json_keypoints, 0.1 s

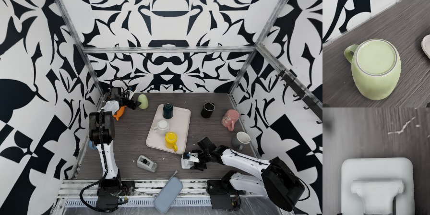R 132 -131 16, 2 49 -87, 100 -2 1, 64. L 558 244 117, 61 -55 -58, -66 -75 1, 93. Camera -126 63 885, 63 -1 -78, -1 -100 1
{"right": {"points": [130.0, -189.5, 120.4, 90.2, -129.7, 15.5, 174.4, -131.4, 16.3]}, "left": {"points": [485.5, 309.6, 186.0, 520.8, 201.8, 117.3, 596.1, 286.4, 116.7]}}

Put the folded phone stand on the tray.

{"right": {"points": [131.1, -190.7, 155.2, 111.6, -130.6, 50.9, 155.0, -131.5, 51.3]}, "left": {"points": [485.4, 309.5, 186.1, 520.6, 201.5, 117.4, 596.2, 286.3, 116.7]}}
